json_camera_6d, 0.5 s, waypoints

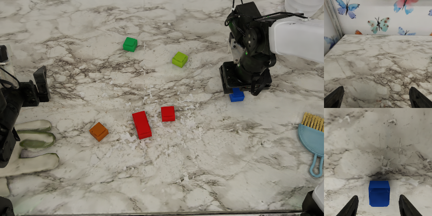R 190 -49 802, -2 36 93, 99 -11 6, 62. L -324 -82 744, -4 -67 74, 100 -4 3, 91. Camera 697, 0 -52 -86
{"right": {"position": [0.190, -0.049, 0.802], "rotation": [-0.123, -0.926, 0.357, 0.992, -0.107, 0.064], "gripper": 0.062}, "left": {"position": [-0.324, -0.082, 0.744], "rotation": [-0.007, -0.737, -0.676, 0.999, -0.035, 0.027], "gripper": 0.091}}

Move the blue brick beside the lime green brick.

{"right": {"position": [0.191, -0.040, 0.817], "rotation": [-0.124, -0.919, 0.375, 0.992, -0.109, 0.060], "gripper": 0.062}, "left": {"position": [-0.324, -0.083, 0.744], "rotation": [-0.007, -0.737, -0.676, 0.999, -0.035, 0.027], "gripper": 0.091}}
